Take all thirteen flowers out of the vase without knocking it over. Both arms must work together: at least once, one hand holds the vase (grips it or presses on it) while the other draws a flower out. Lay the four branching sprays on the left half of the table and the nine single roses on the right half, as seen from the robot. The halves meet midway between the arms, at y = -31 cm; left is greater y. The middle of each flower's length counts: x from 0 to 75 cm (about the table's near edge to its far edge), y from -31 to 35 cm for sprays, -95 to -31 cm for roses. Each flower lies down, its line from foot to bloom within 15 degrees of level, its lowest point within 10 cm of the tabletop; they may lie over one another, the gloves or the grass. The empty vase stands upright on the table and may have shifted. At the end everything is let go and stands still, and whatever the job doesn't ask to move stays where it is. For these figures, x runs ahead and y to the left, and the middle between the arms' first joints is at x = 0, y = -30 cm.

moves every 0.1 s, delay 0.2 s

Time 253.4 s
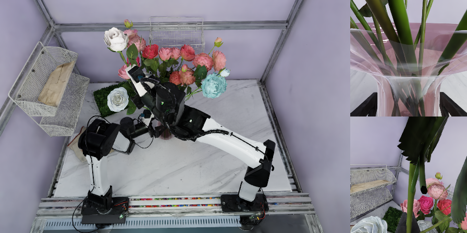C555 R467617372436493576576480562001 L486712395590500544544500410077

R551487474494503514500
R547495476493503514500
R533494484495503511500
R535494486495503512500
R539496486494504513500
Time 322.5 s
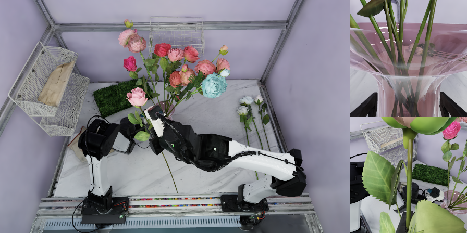C555 R478649343431535563570510571001 L486712395590500544544500410077

R522527491485508502500
R524533489484509501500
R526536490482509501500
R528537491482510501500
R527534493483509501500
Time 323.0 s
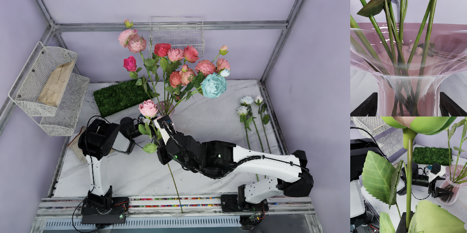C555 R484661339435547560574521564001 L486712395590500544544500410077

R527534494482509501500
R527535495481509501500
R525533497482509500500
R527534500481509500500
R528534502481509499500
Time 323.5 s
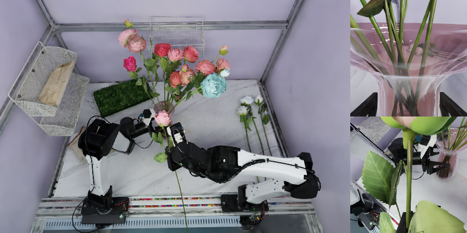C555 R494675337442560555581531550001 L486712395590500544544500410077

R528532502482509499500
R528531503482508499500
R528533504482508499500
R528531505483508499500
R528530506483507498500
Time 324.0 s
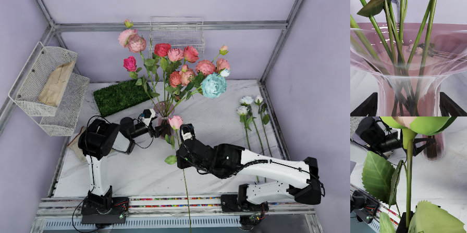C555 R505688340450572548587538532001 L486712395590500544544500410077

R528529508483507498500
R528529510484507498500
R528529510484506497500
R528527511484504497500
R524523510486503497500
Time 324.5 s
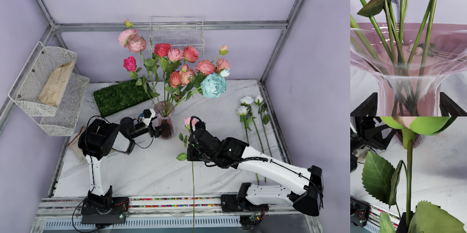C555 R516699346459582539591540511000 L486712395590500544544500410077

R524525512487501496500
R525527513487501495500
R524526513487500495500
R526524516488500495500
R525522517488500495500
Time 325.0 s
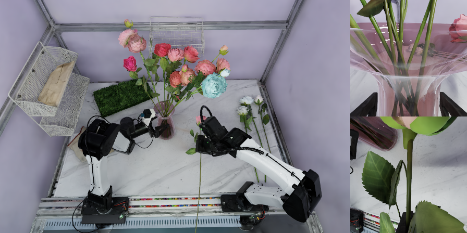C555 R528708357467590529593536494000 L486712395590500544544500410077

R526520520489500495500
R516511513492498497500
R515506516494498497500
R519505520495498497500
R524509527494500496500
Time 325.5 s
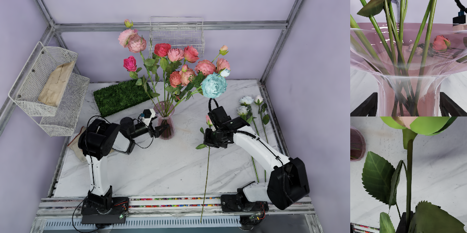C555 R537715364474594520595529487000 L486712395590500544544500410077

R519508519494499497500
R518507518495498496500
R520506520495497496500
R524508527495498495500
R520507519495499496500
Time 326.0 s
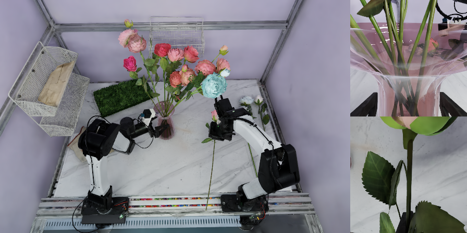C555 R545719374479596515596524483000 L486712395590500544544500410077

R520507518496497495500
R523506521497497495500
R527507528497497494500
R523507520497498494500
R523507519497496494500
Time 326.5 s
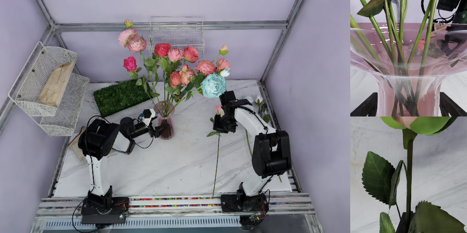C555 R555723387483598513596519482000 L486712395590500544544500410077

R525507521498495493500
R530508528498495493500
R525508519498496493500
R526509518499494493500
R527509519500492493500
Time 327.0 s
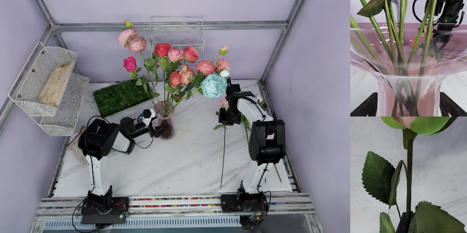C555 R563726397489599513598513484000 L486712395590500544544500410077

R531511527501491493500
R525510519500494494500
R526514517502492493500
R525516517504490493500
R526519520505489494500
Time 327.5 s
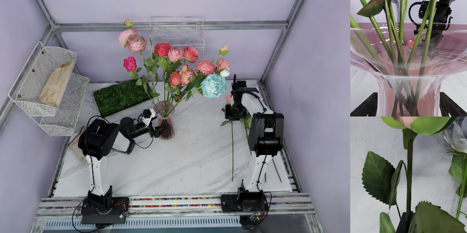C555 R573729405495599514599507491000 L486712395590500544544500410077

R520517514503491495500
R516520509501493496500
R510520505500494497500
R509523502499495497500
R508525499498496498500
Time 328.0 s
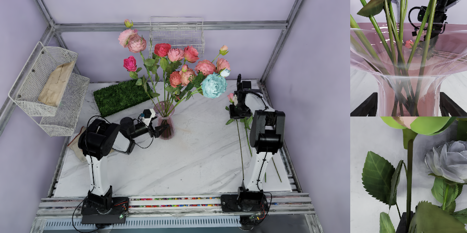C555 R579734411498598521600502501000 L486712395590500544544500410077

R507521497498497498500
R506518497498498498500
R505517497
R504518497
R504519495497499499500
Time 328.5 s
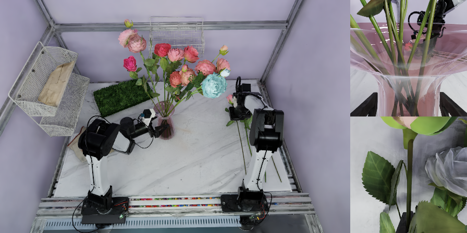C555 R581738412499598522600500505000 L486712395590500544544500410077

R503519494496500499500
R503516494496500499500
R503512495497500499500
R503510494497500500500
R503510494496500500500
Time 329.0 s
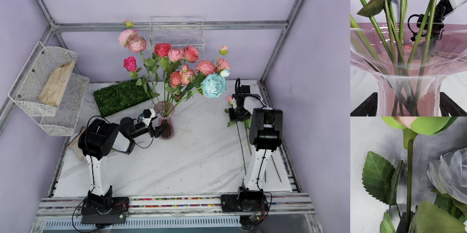C555 R581742413499598522600500505000 L486712395590500544544500410077

R503509493496500500500
R502509493496500500500
R502507494497500500500
R501505495
R501504495
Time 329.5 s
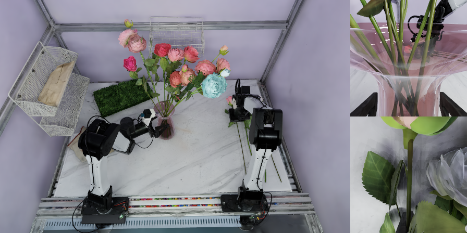C555 R581743412499598521600500506000 L486712395590500544544500410077

R500503496
R500502497
hold
hold
hold
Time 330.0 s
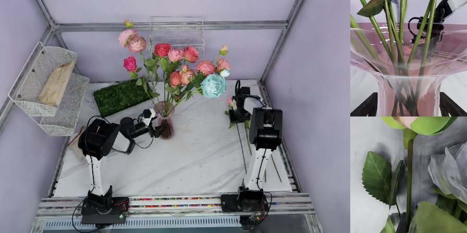C555 R581744411499598519600500506000 L486712395590500544544500410077

R500499500500500500526
R500499500500500500526
R500499501500500500517
hold
hold
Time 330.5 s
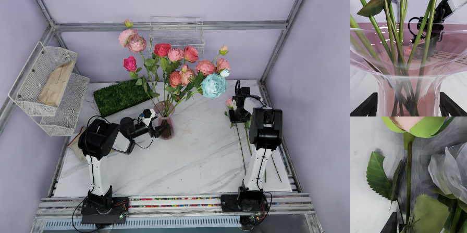C555 R581744411499598519600500506026 L486712395590500544544500410077

hold
R498486498503499500500
R497473495505498500500
R487457486510497500500
R477441481516495500500
R469441481520495500500
R463450485521495501500
R462464488520496502500
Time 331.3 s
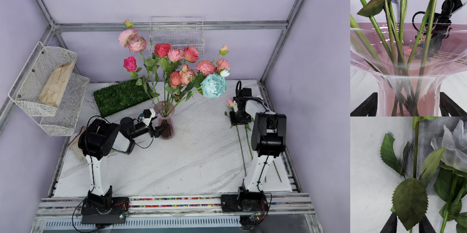C555 R578733403499597526600499509026 L486712395590500544544500410077

R463473487519497502515
R463475488520498503515
R462472490522498503508
R473474498519500504500
R472475499519500504500
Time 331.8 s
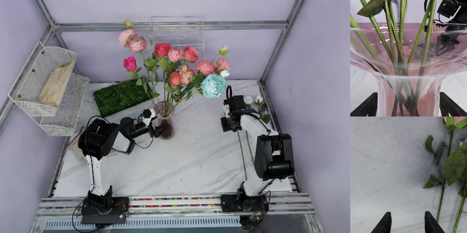C555 R562726392495591542598497518040 L486712395590500544544500410077

R469476497520500505500
R461477490521498505500
R470476496519499505500
R472473499520500506500
R469473498521500507500
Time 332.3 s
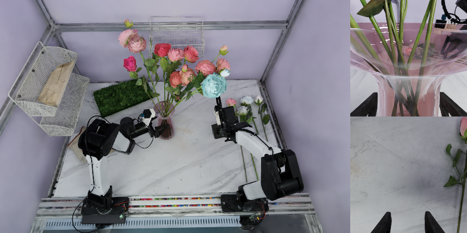C555 R550723386489583555597496525040 L486712395590500544544500410077

R461473491522498507500
R470474496519499507500
R472470500519500508500
R470469499520500508500
R461467494521498508500
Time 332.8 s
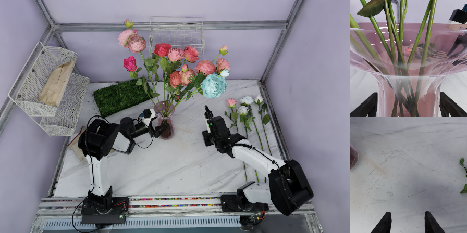C555 R539719381484573566595494530040 L486712395590500544544500410077

R471471497518499508500
R473467500518500509500
R471464500519500509500
R462460496521498509500
R471465498517499509500
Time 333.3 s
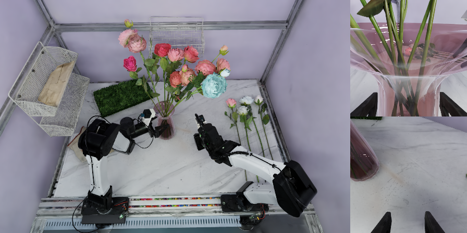C555 R526714377477562575593490536040 L486712395590500544544500410077

R466459501518499509500
R458453502520497508500
R443442503522495507500
R439430508523495507500
R459438511519499508500
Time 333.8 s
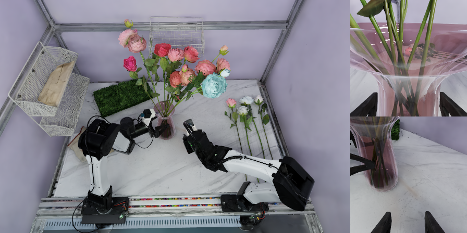C555 R510707373468549581589485544040 L486712395590500544544500410077

R463439513518500507500
R462440514516500504500
R451435519516500502500
R448431522516500502500
R455439525515501501500
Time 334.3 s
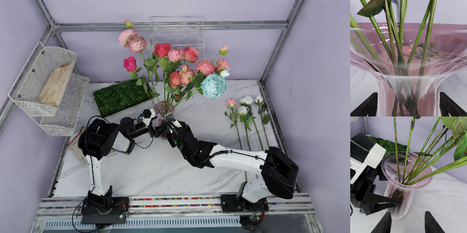C555 R489687379464532588586476544040 L486712395590500544544500410077

R462449525513502500500
R475464519509502500500
R485473514507501501500
R494479509505501502500
R495481508505501503500
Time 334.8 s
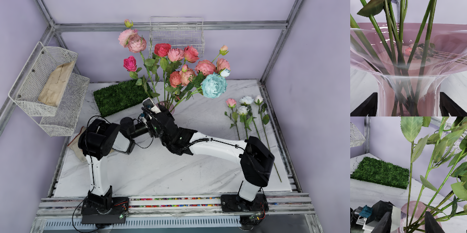C555 R476676387465524591585468541040 L486712395590500544544500410077

R494481508504501504500
R494481509504501505500
R495480508504501505500
R496480506504500506500
R497480503504500506500
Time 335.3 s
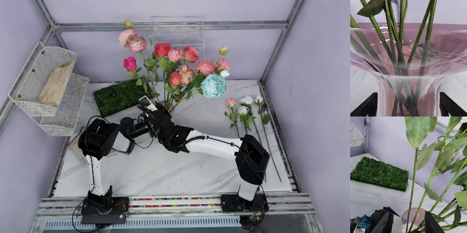C555 R474676390466524591585465541040 L486712395590500544544500410077

R497481502504500506500
R497481501504500506500
R497481501504500507500
R497480501503500507500
R497482501503500507500
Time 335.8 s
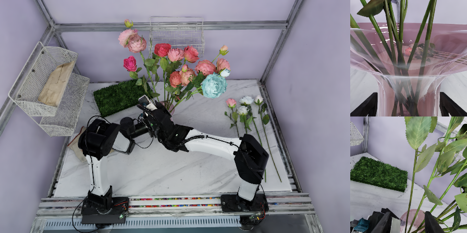C555 R474676390466523591584464540040 L486712395590500544544500410077

R498485501503500505500
R499491500502500504500
R500496500
hold
hold
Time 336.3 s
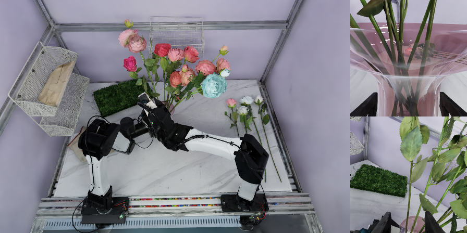C555 R473671391465519592586468539040 L486712395590500544544500410077

hold
hold
R497496510498500501493
R493492520498500503493
R487495533497500503500
R483507538496500501500
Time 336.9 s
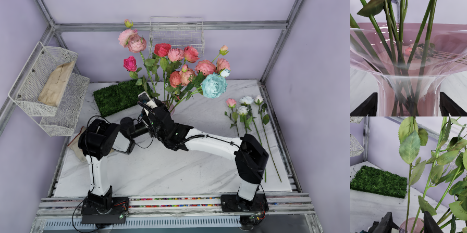C555 R473668393465517592587470538034 L486712395590500544544500410077

R485518527495498498500
R486523522495497496500
R488520520496497497500
R488513519497498498500
R489513516498498498500
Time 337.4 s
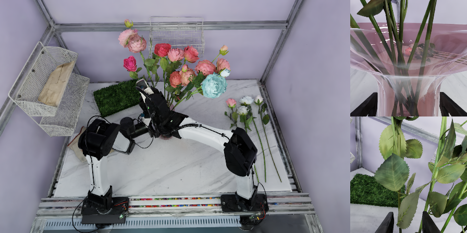C555 R469668406467517593589473537034 L486712395590500544544500410077

R493513509497498498500
R495512505497498498500
R496510502498498498487
R496510501498499498487
R497510501498499498493
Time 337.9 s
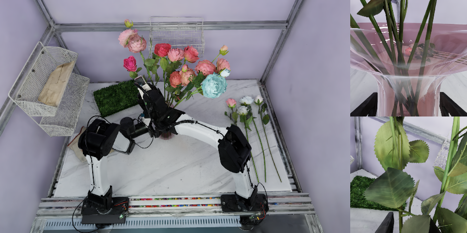C555 R467668410466517592589473538028 L486712395590500544544500410077

R497510501498499498500
R497510501498499498500
R498507501
R499504501499500499479
R500500500500500499479
